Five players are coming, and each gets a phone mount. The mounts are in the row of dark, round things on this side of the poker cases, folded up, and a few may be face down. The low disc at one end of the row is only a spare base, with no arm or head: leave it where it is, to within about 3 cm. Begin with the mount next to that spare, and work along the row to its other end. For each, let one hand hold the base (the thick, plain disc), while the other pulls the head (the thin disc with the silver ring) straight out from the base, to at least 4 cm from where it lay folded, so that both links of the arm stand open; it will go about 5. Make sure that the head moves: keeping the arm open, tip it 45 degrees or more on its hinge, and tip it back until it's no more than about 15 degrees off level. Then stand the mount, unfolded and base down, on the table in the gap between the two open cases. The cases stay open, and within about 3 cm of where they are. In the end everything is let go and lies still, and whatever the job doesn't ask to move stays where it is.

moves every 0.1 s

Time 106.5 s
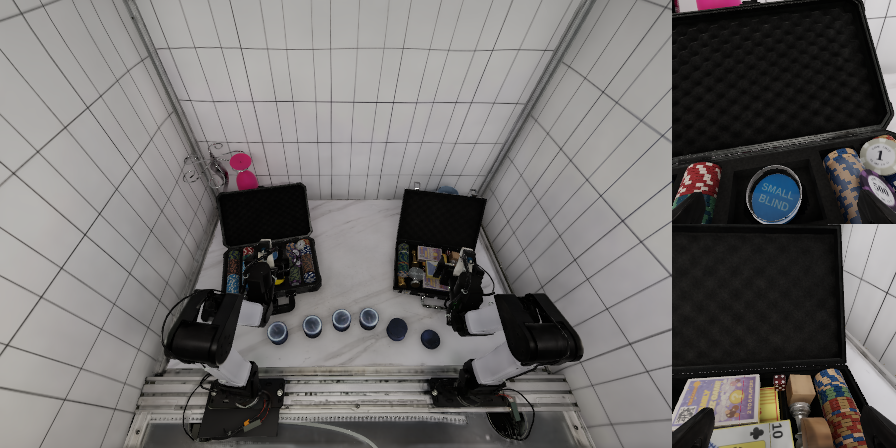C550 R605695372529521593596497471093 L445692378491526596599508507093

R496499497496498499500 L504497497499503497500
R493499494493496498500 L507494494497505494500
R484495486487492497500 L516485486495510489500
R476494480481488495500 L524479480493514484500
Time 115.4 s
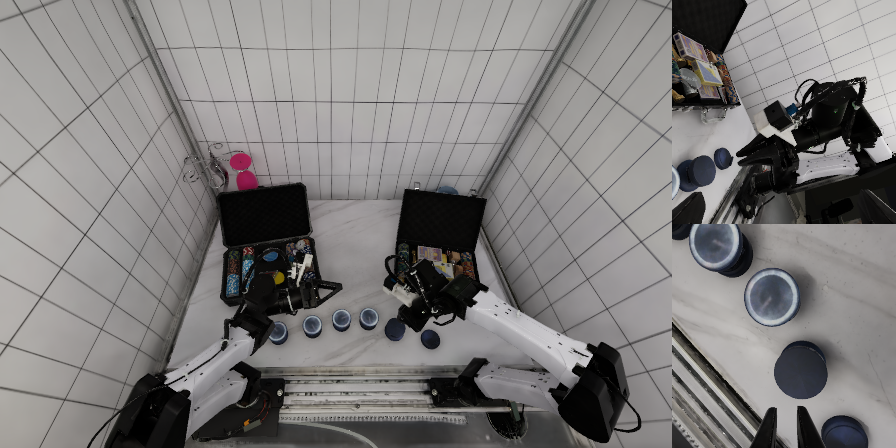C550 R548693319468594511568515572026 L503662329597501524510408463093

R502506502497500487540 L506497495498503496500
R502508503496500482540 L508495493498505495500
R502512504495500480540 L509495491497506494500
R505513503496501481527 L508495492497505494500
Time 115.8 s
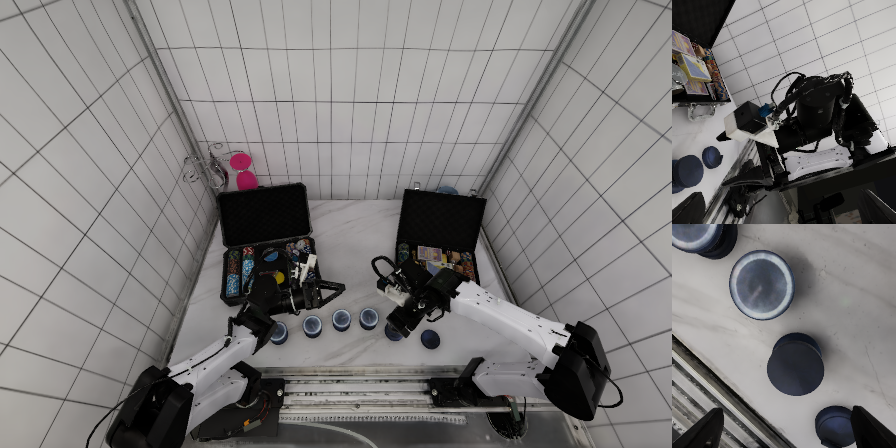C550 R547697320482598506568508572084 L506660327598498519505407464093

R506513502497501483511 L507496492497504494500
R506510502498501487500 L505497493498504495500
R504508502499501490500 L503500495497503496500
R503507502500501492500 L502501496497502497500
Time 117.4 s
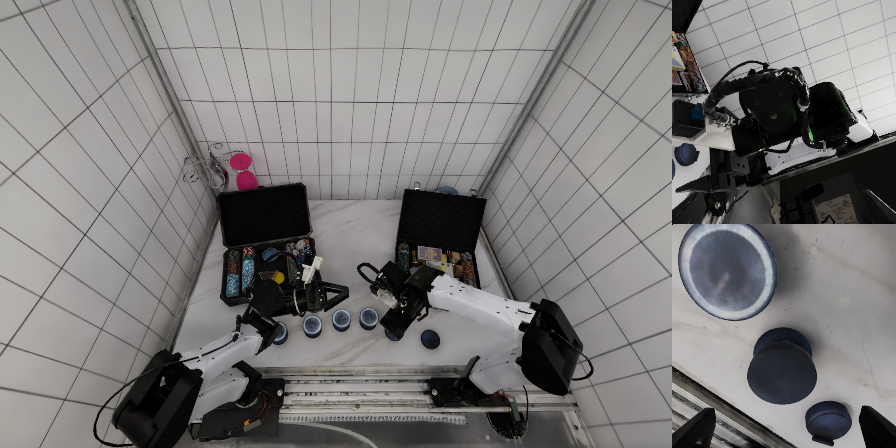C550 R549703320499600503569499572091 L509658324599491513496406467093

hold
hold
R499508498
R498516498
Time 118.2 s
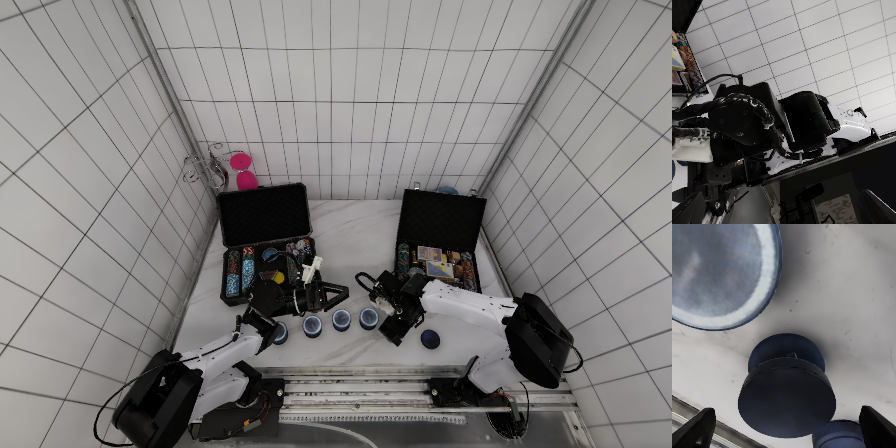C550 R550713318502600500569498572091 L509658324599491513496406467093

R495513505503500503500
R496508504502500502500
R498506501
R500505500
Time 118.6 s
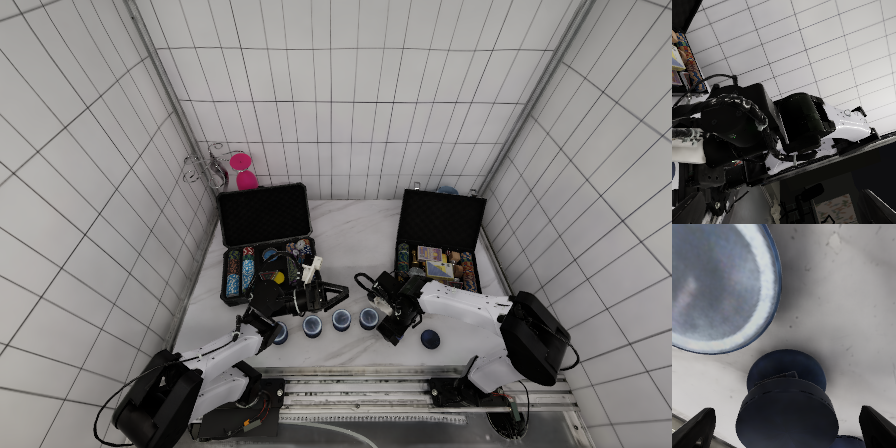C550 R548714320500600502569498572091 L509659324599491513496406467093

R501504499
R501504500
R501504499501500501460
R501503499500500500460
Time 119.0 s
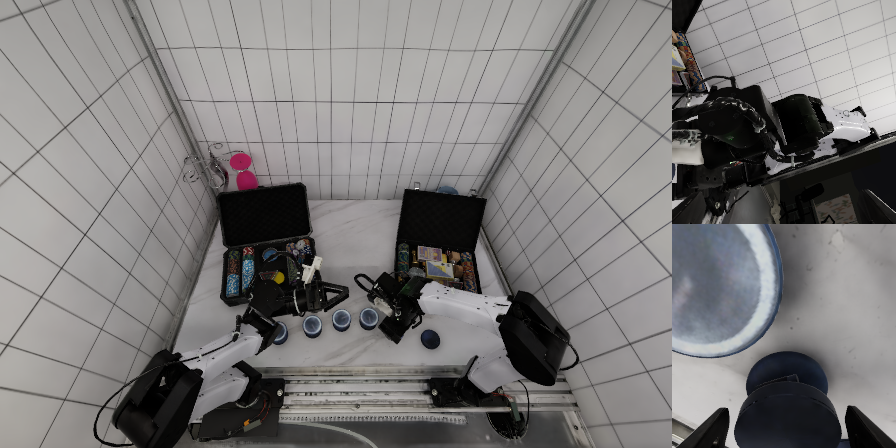C550 R548715320500600502569498572066 L509659324599491513496406467093

R500501500500500500460
R500500500500500501460
R500500500500500501460
R500500500500500501460
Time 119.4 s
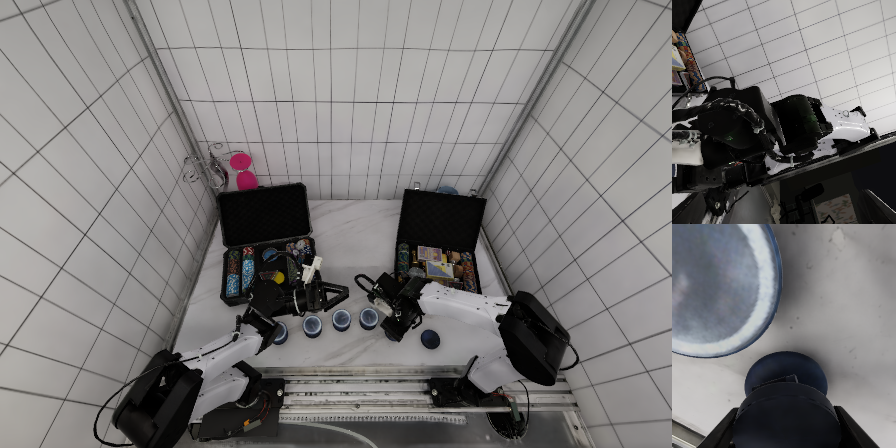C550 R549715319500600502569498572057 L509659324599491513496406467093

R500495500
R500491500
R499476500502499507490
R499461500504499512490
R498461501504498513490
R497457500504497516490
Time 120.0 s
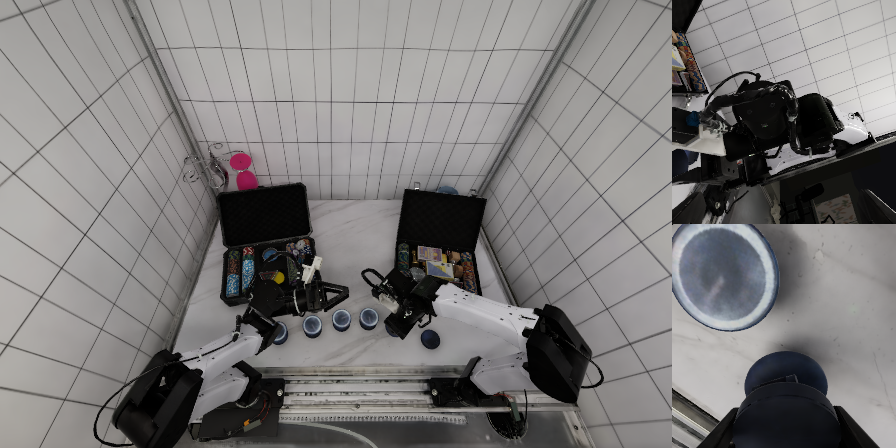C550 R549708320492599507570500572057 L509659324599491513496406467093

R495457499503496519490
R494462499503496517490
R488459500504495521490
R483459500505494523490
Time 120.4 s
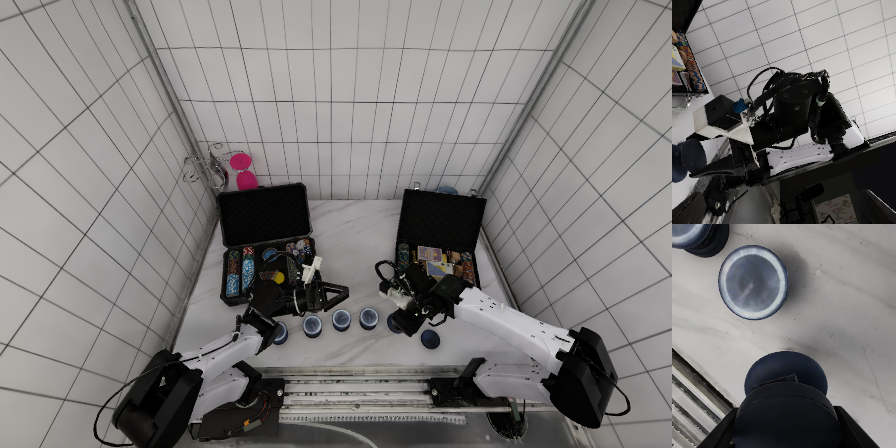C550 R549698320476597511568509573057 L509659324599491513496406467093

R476456502506493527490
R470453504508493530490
R465452506509493532490
R462451508510493533490
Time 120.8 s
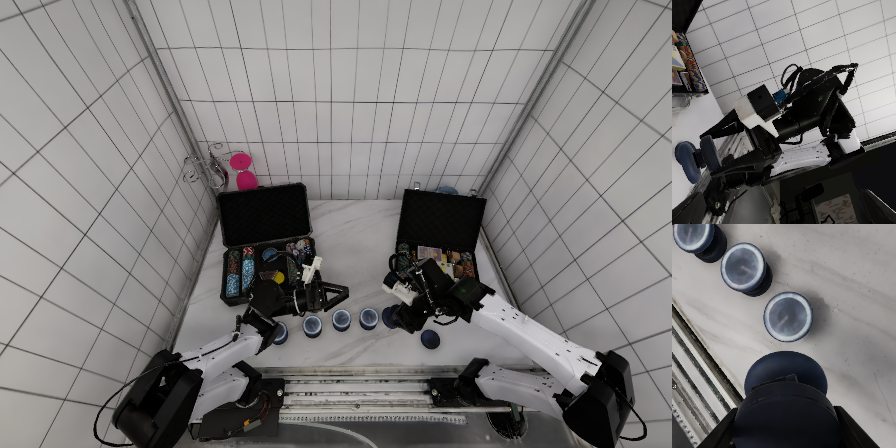C550 R543688320454587515562520576057 L509659324599491513496406467093

R461450508511493534490
R461450507511493534490 L499500500500499499500
R462449507510493534490
R464449507510494533490
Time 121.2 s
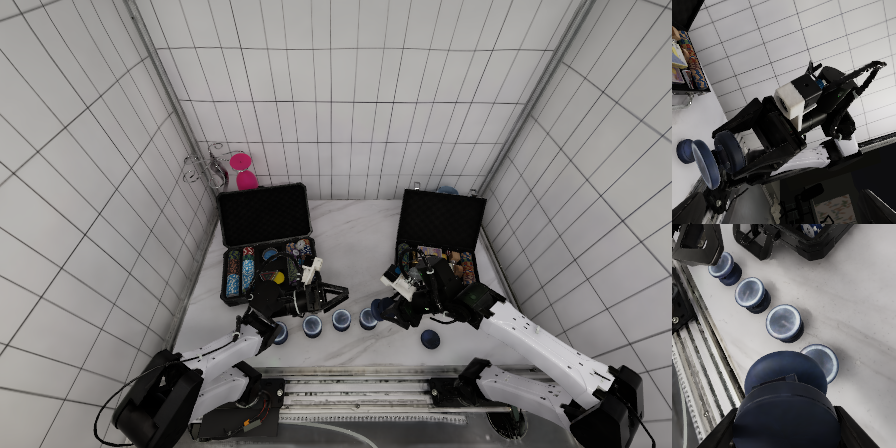C550 R534678321432571518552529580057 L509660324599492513496405468093

R471455507509495527490 L500496500
R476456506509495526490 L500496500
R479457505510495525490 L500496501
R481458504510496525490 L500497501
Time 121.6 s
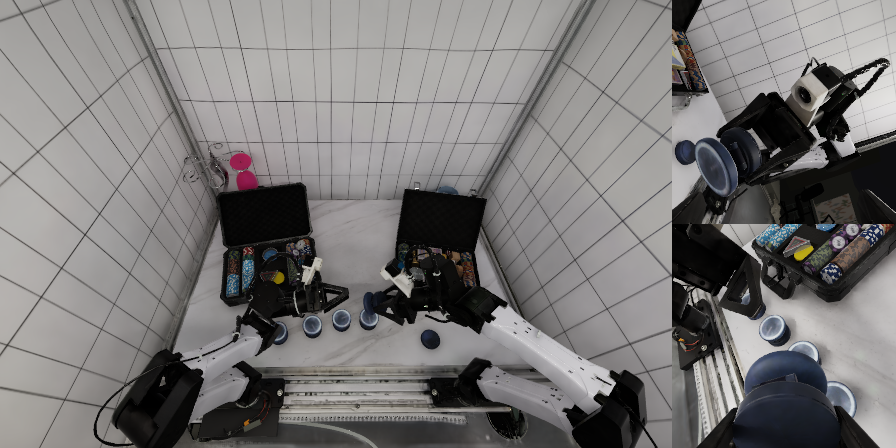C550 R528672323420557519544535583057 L509659324599491513496406467093

R484461503509496521490 L500498501
R486461504509496521490
R488463504510496521490
R489465503510496521490
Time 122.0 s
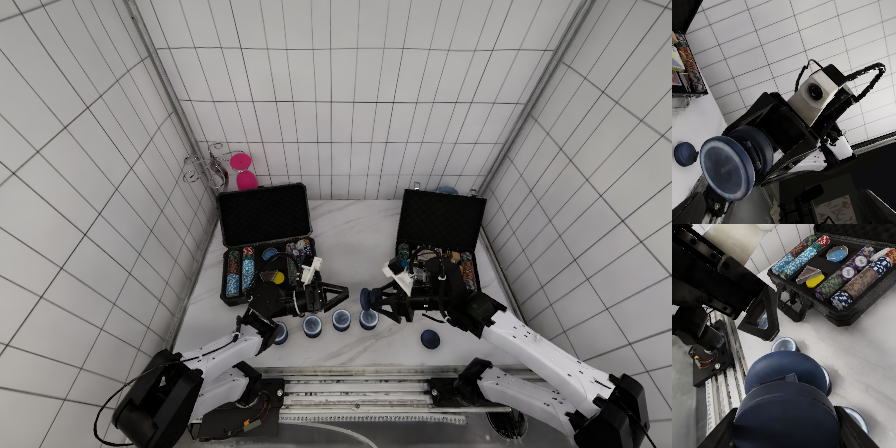C550 R526669323413545520539538584057 L509659324599490514495406467093

R490464502510496520490
R491464502510496518490
R492463502512495523490
R493463501514495527490
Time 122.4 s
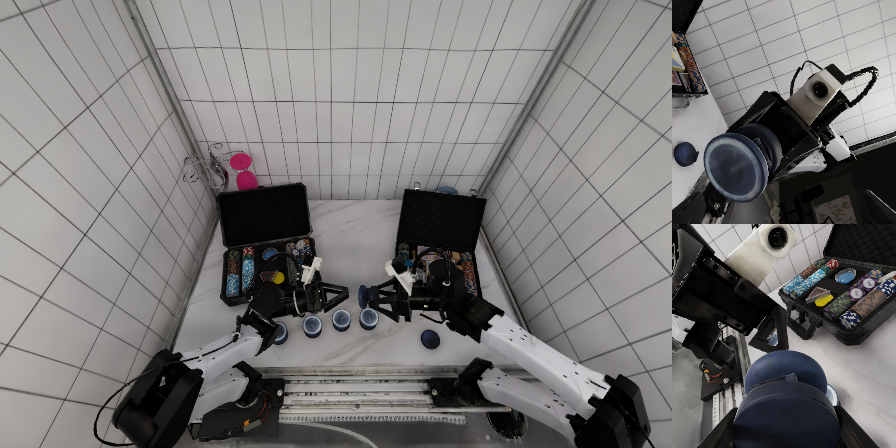C550 R524666324408535520534540585057 L509659324599490514495406467093

R494465500514495530490
R495461499516494531490
R495457499516495525490
R496458499515496519490
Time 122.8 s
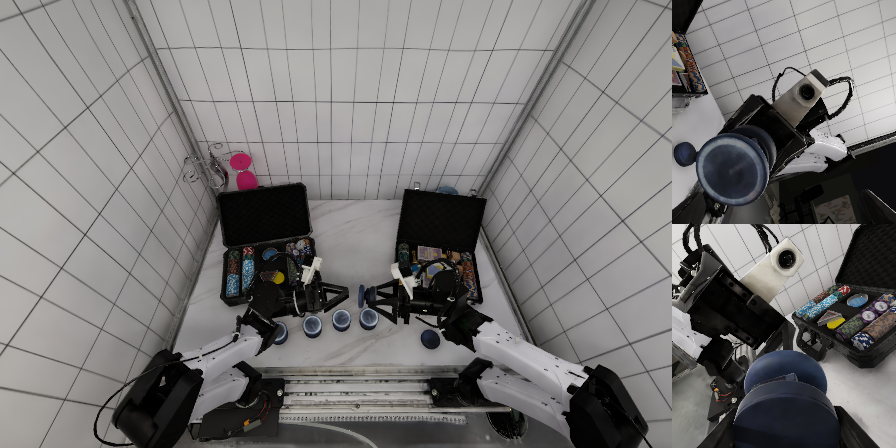C550 R523666324403514520524543587057 L509659324599490514495406467093

R498460498513496514490
R499468498511497510490
R500477498508498507490
R500481499507498506490
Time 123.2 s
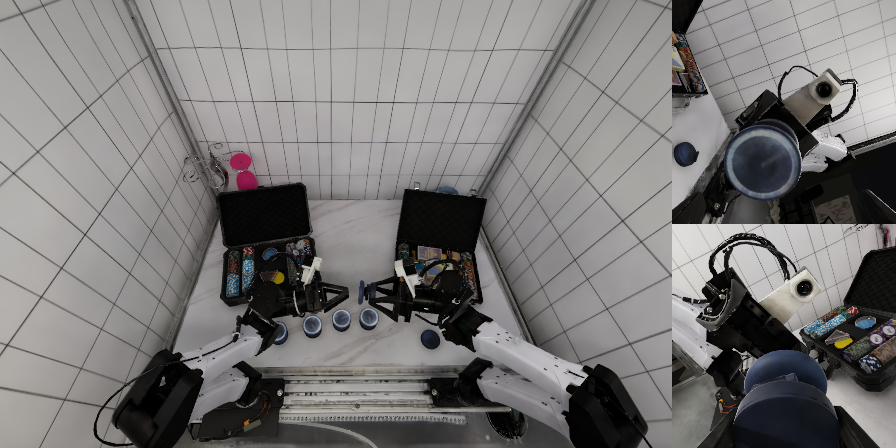C550 R522660324402506519519539590057 L509659324599490514495406467093

R500484500506499505490
R500487500505499503490
R500492500503500502490
R500495501
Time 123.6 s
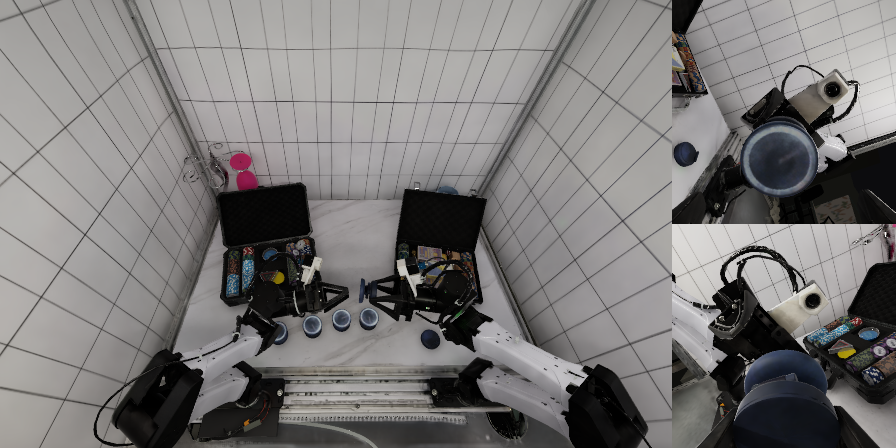C550 R522658324402502517517536592057 L509659324599490514495406467093

R500496501
R500497501
R500498501
R500498501
R500498501
R500498501
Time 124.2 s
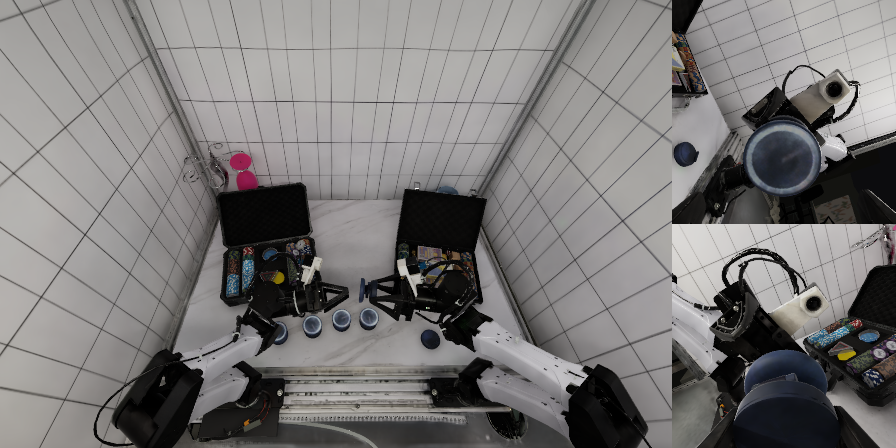C550 R522657324402501517517536592057 L509659324599490514495406467093

hold
hold
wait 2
L506498502
L513495504
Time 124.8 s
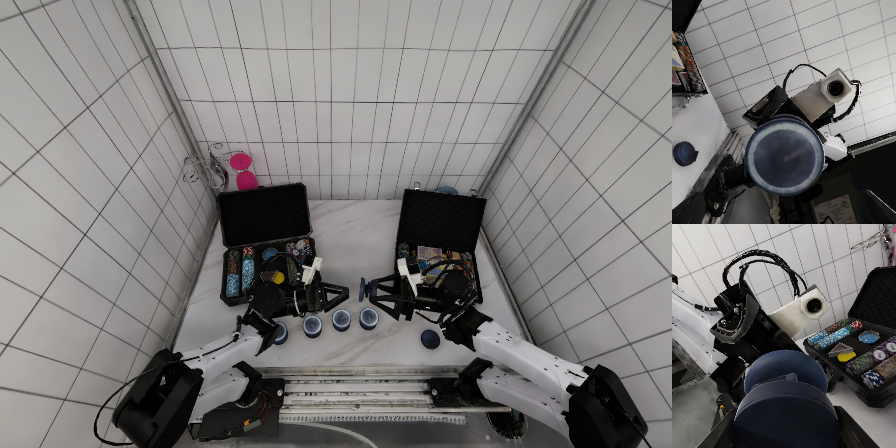C550 R522657324402501517517535592057 L510659324599490513495406467093

L522494506
L527493509
L523496509
L517498509501496500500
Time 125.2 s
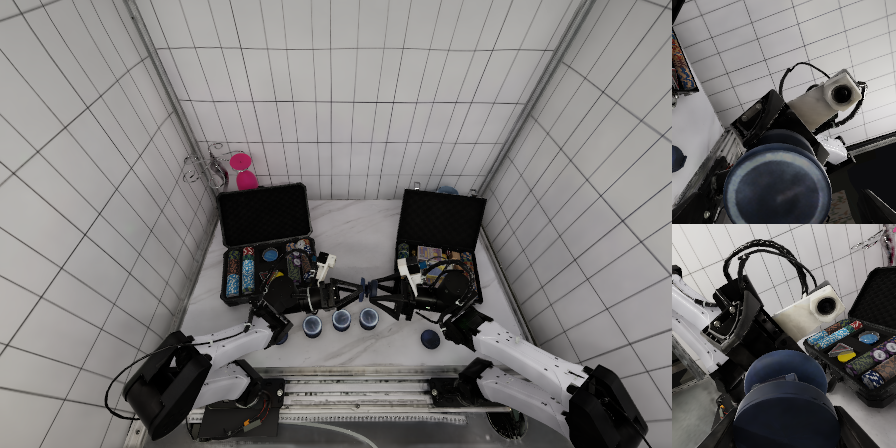C550 R522657324402501517517535592057 L518657324599491511494405468093

L508499508501496500500
L503499506501497500500
L500498505
L500498504
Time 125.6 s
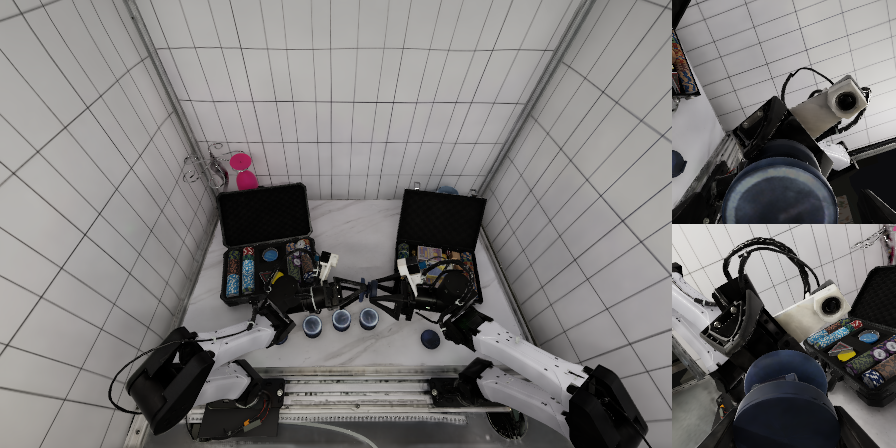C550 R522657324402501517517536592057 L519657325599491512495405469093

L500498503
L500498503
L500499503501499500460
L500500502501499500460
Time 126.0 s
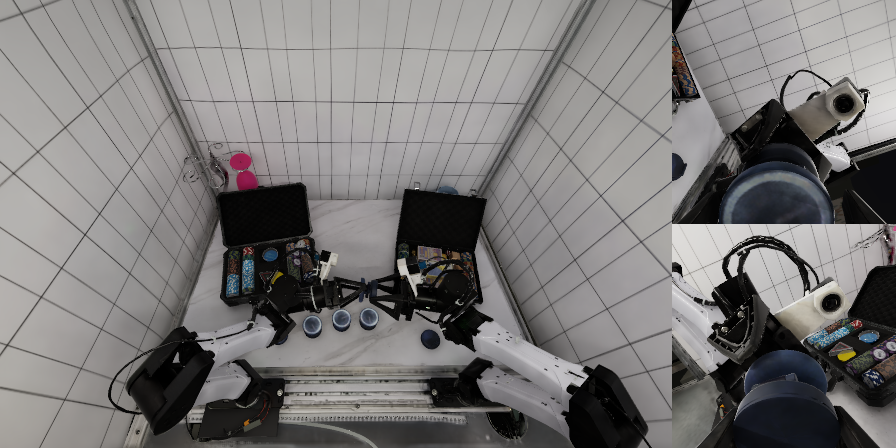C550 R522657324402501517517536592057 L519657326599491513495405468068

L500501501500499500460
L500500500501500500460
L499500500501500500460
L499500500501500500460
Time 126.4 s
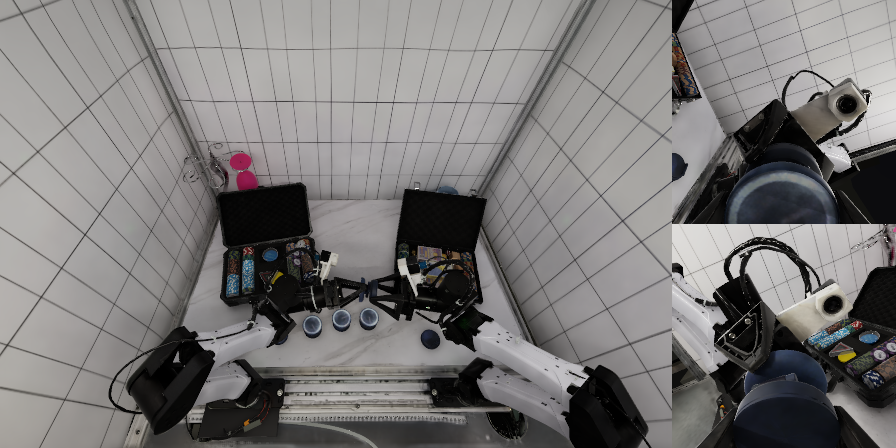C550 R522656324402501517517535592057 L519657326599491513495405468061

L498500500
L496500500
L488500501
L480500502
L481500502
L480500500
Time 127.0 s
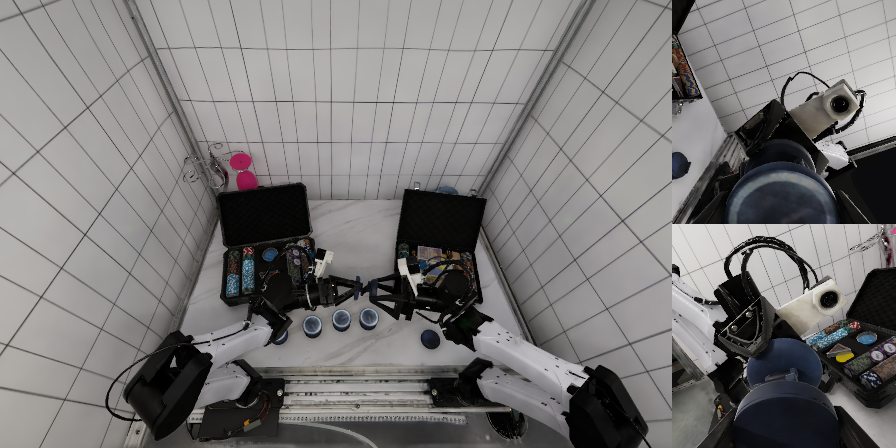C550 R523656324402501518517535592057 L516656327599491512495406467061

L482502500
L481503500
L482505500
L485505500
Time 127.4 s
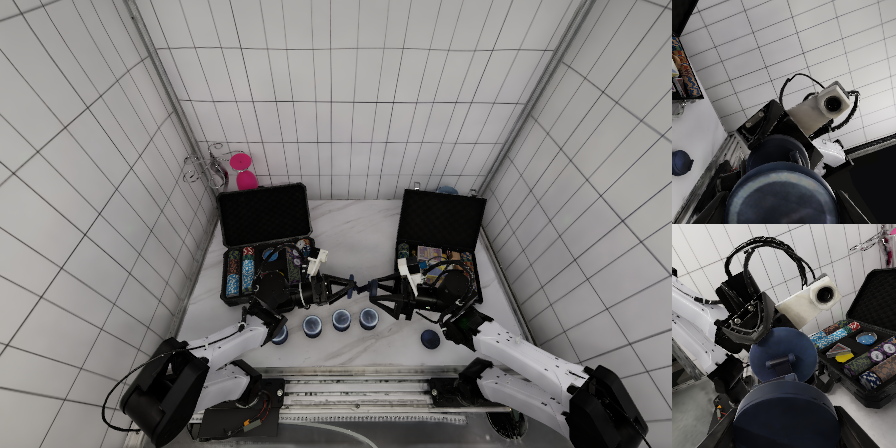C550 R523656324402501518517534592057 L512656328599490512495406467061

L486504499
L486504499
L485503499
L487503499
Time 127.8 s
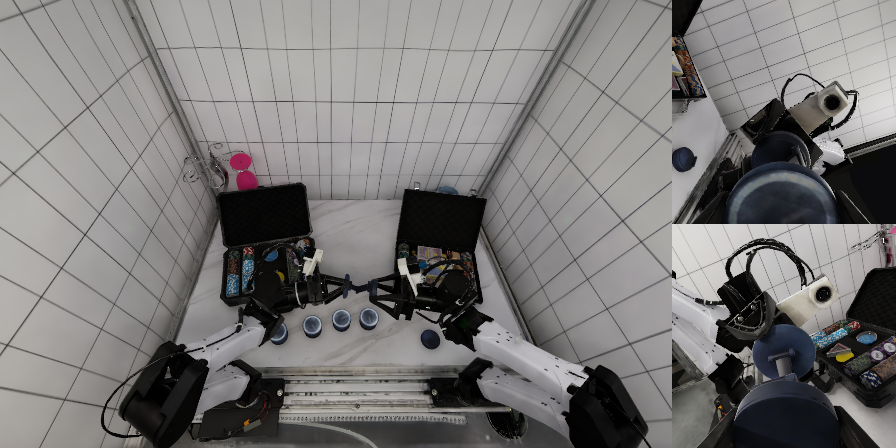C550 R523657324402501518518535592057 L509656328599491512495406468061

L490502498
L492502498
L493502498
L493502498
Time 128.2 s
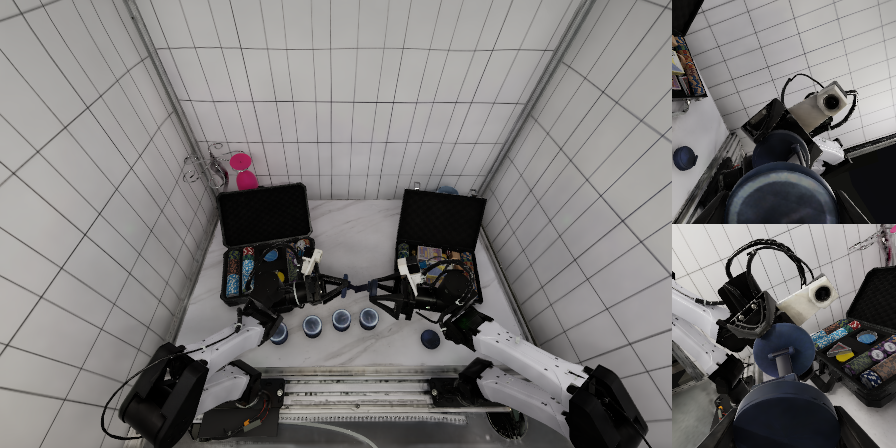C550 R522657324402501518517536592057 L508656328599491512495405468061

L494502498
L495501498
L497499499
L498499499
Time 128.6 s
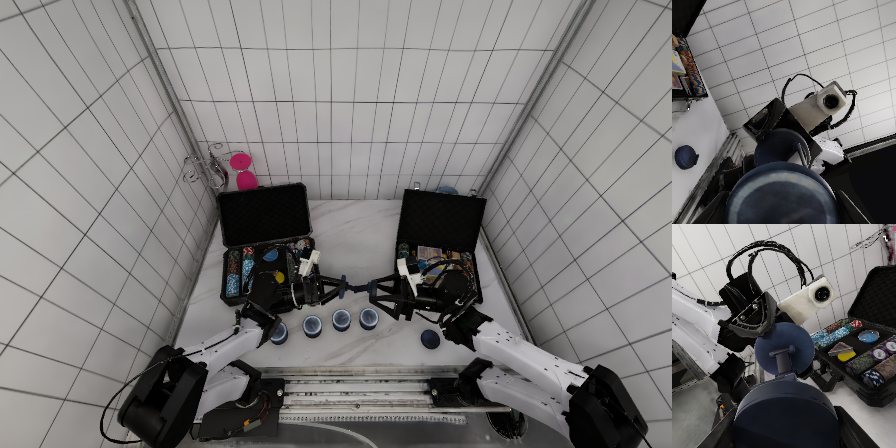C550 R522657324402501518517536592057 L507657328599491513495405468061

hold
hold
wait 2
R501498501500500496490 L498500501501499504490
R501496501499500492490 L496500501502499508490
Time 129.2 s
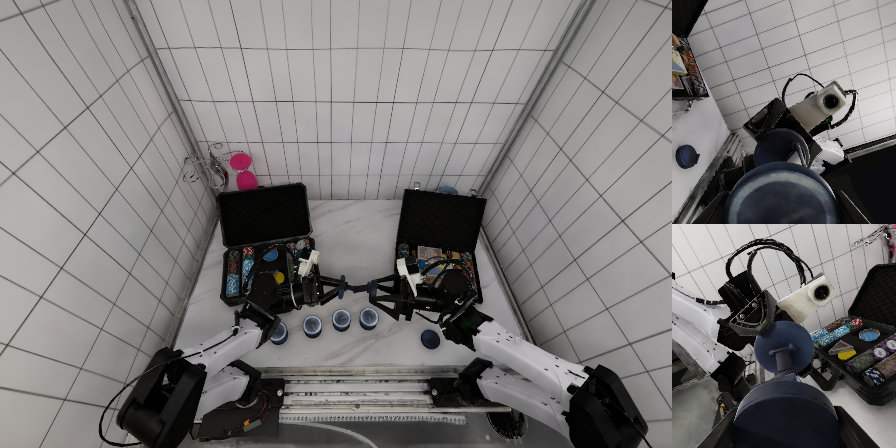C550 R522657324401503517517536592057 L506657328599492514496405468061

R501490501498501485490 L495500501503500515490
R502487500498501479490 L495500502505501522490
R503489500496502475490 L497505501504501527490
R503497498493502471490 L499516500502501530490
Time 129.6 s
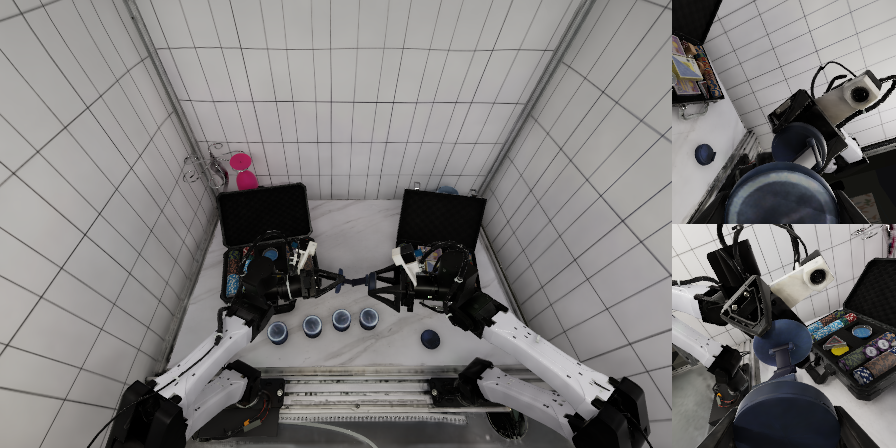C550 R521648325403518517522530593057 L505650329599505514510408461061

R503506497491502469490 L500526498500501533490
R503510498489502467490 L500531496500501534490
R504512498491502471490 L500530496500501531490
R505512496492502475490 L500527494500501527490
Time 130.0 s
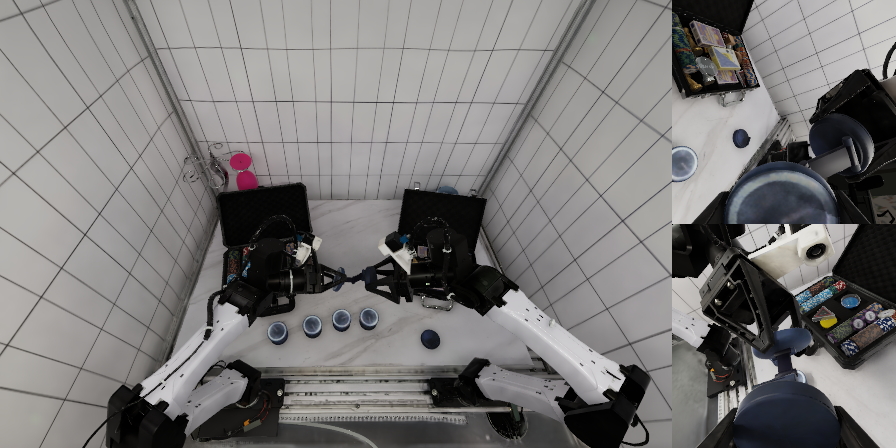C550 R520645326411543516531528591057 L504651330594529516533414460061

R506515495494502483490 L499523494500501520490
R507513495495502489490 L499518494500501514490
R507513495498501498490 L500512495499502505490
R507511497499500506490 L503507495498502497490
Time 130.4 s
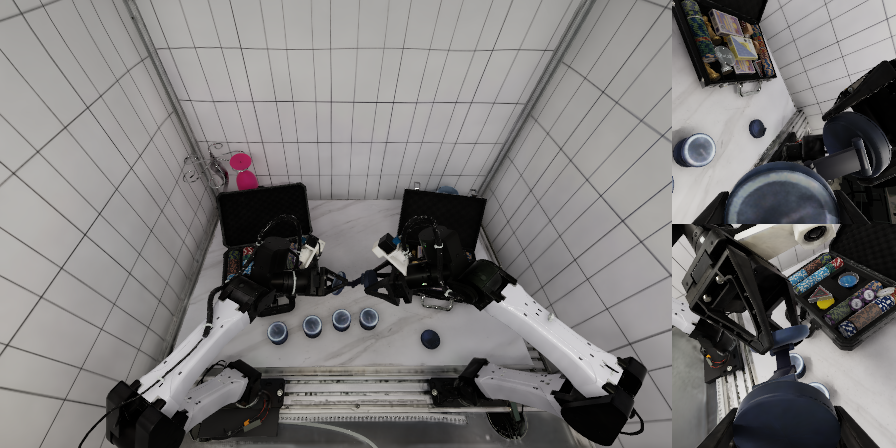C550 R520648325415551516534528590057 L504655329592537515540417460061

R507514497501500514490 L503504496498502489490
R507514497502500521490 L503501496496501481490
R505509498504500526490 L503494497497501475490
R502503501505500529490 L504488499497501472490
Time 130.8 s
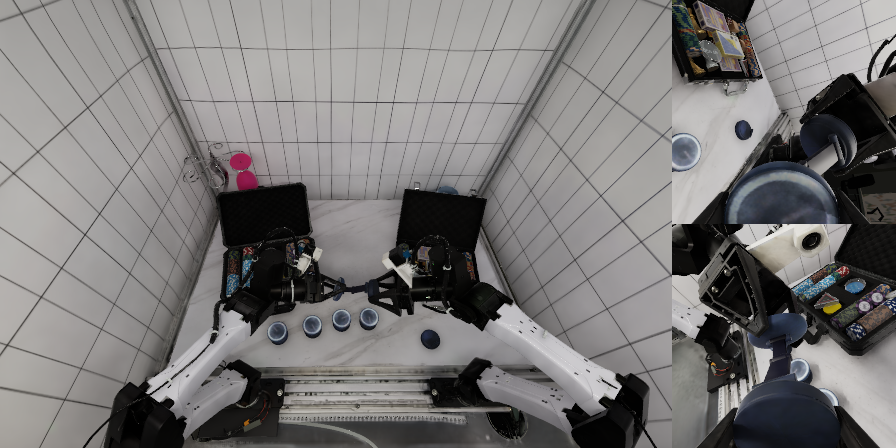C550 R523656323409539516529533590057 L504659328596525513529411464061

R500498503507500531490 L505483501498500471490
R499495504508501532490 L505479502499500469490
R498491504508501529490 L505476503500500472490
R497486503509501527490 L505472502502500473490
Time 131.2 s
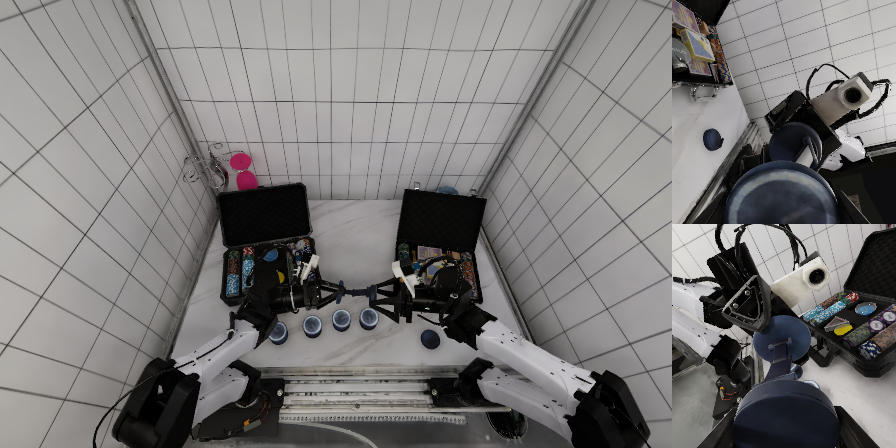C550 R523662323402511517520540589057 L505663328599501513504404472061

R498481503510501520536 L503468501504500480490
R501483500509500513536 L503469499505500485490
R509486498507501507530 L502472499505499490490
R515494497505500503500 L504483498502500494490
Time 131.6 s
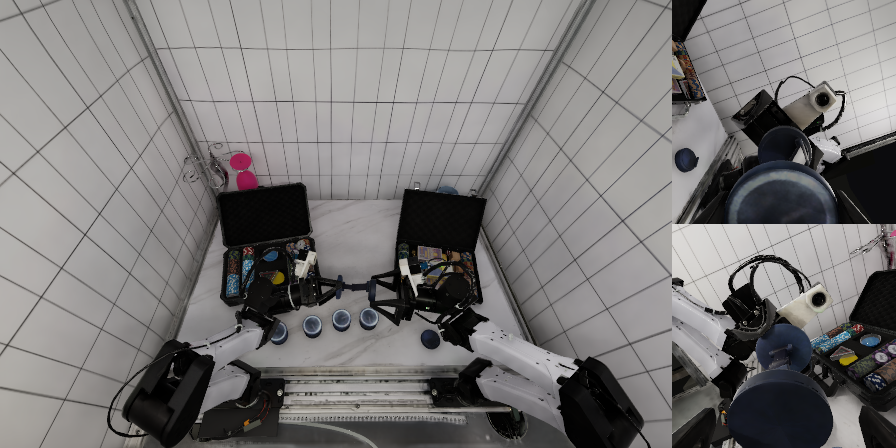C550 R524657324402496518516537592091 L505657328598487514492406467061

R515502496 L504491500499500497490
R513506494 L505495500497501498490
R510510493 L504497500497501499490
R510510494 L504497500
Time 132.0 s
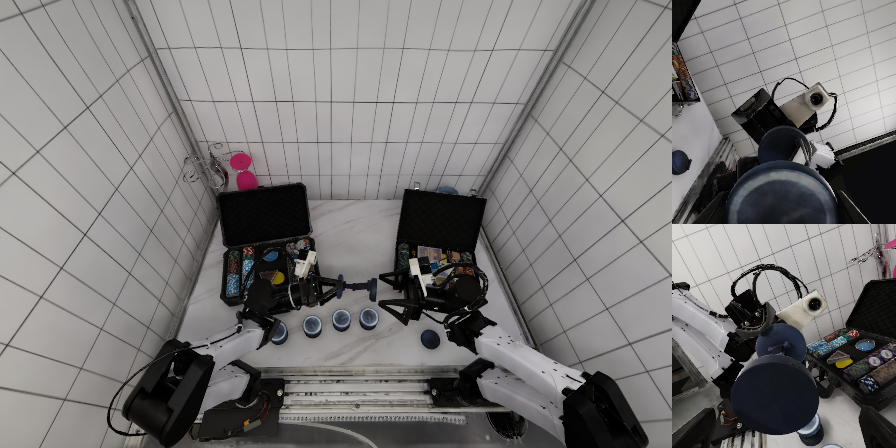C550 R528655324402494519516535592091 L506656328598485514490406468061

R509510494 L502498502
R509510494 L502498502
R509512495 L501498502
R507512496 L501499501
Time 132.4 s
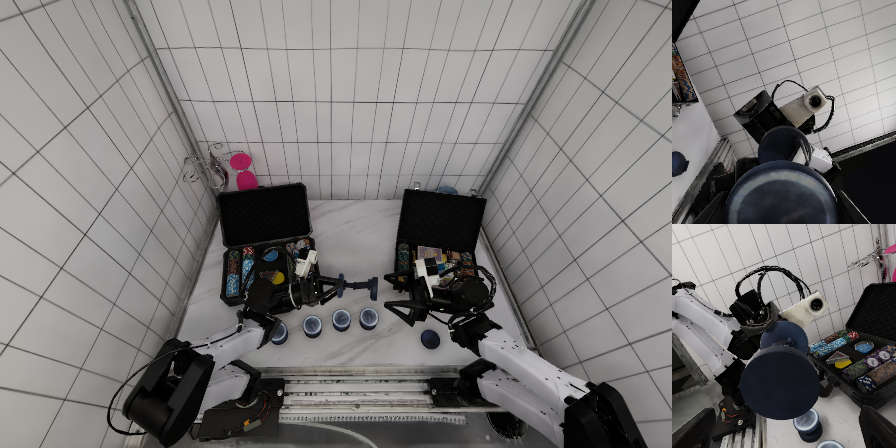C550 R531655323402493518515534593091 L506655328598485514490406468061

R505513496497499498500
R502513496497499498500
R501513497498500498500
R501512498
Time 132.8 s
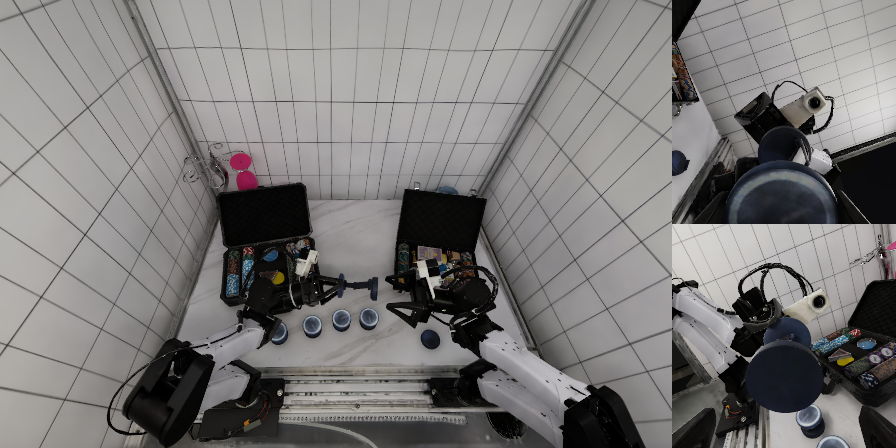C550 R532655322402493517514535593091 L506656328598485514490405469061

R501511499
R500511499
R500509500
R500506500
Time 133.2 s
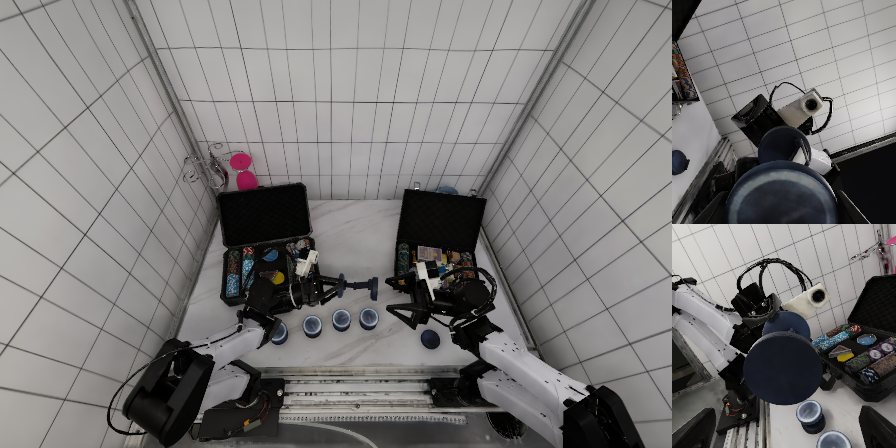C550 R532657322402494517514536592091 L506656328598485514490405469061

R500504500
R500502501
hold
hold
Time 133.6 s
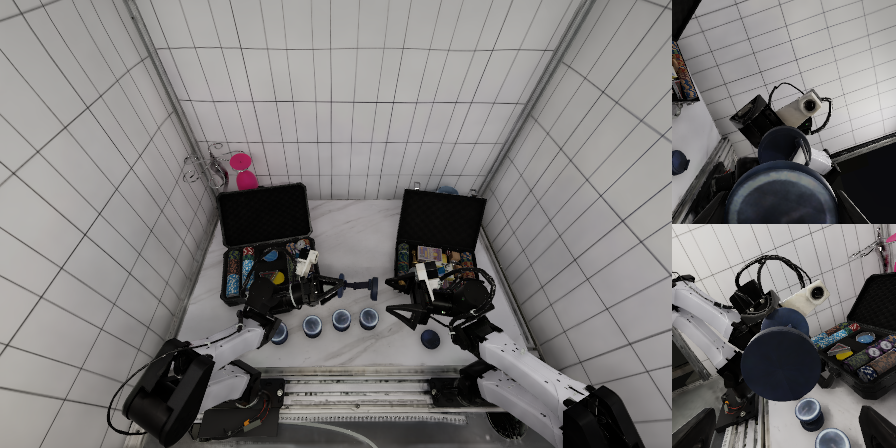C550 R532658322402495517515535592091 L506656328598485514490405469061

hold
hold
R499501501499501496500 L500500503501500504490
R499502501498502493500 L500500507502500508490
R498504502496504486500 L499502516503500516490
